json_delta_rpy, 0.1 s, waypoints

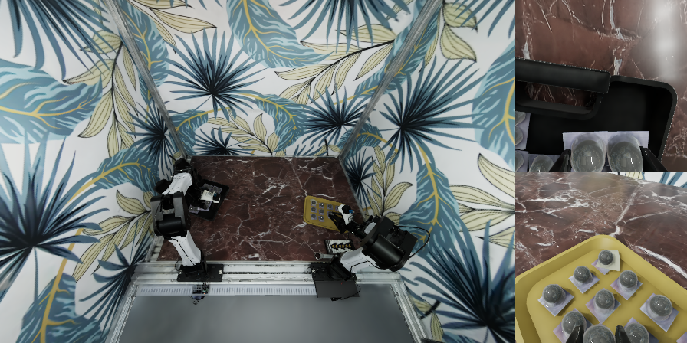R 256 -360 66, 73 54 -42, 59 -81 0, 23. L 317 326 81, -5 -24 -97, -99 17 1, 50. Camera -103 63 900, 62 -2 -78, -1 -100 2

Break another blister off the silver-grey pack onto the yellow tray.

{"right": {"position": {"x": -7.2, "y": -5.3, "z": -9.0}, "rotation": {"roll": 1.0, "pitch": 0.6, "yaw": 0.4}, "grip": 0.21}, "left": {"position": {"x": -5.6, "y": 9.1, "z": -16.1}, "rotation": {"roll": 0.4, "pitch": 0.5, "yaw": -1.8}, "grip": 0.50}}
